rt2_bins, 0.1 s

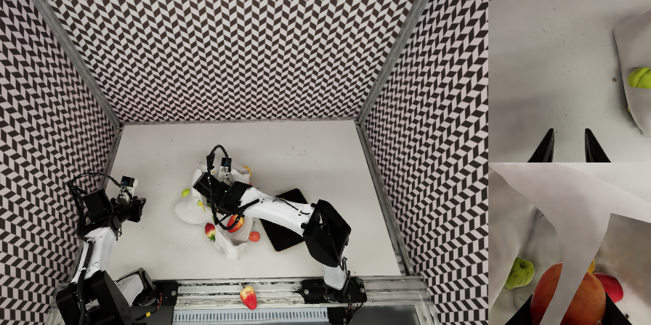R 312 58 151, 63 14 -77, 0 -98 -19, 55. L 291 353 114, 72 -19 -67, -25 -97 0, 29. Camera -111 -29 978, 54 1 -84, -1 -100 -2

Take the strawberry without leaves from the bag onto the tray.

0 118 110 127 122 123 146 215 128 128 128 128 128 128 176
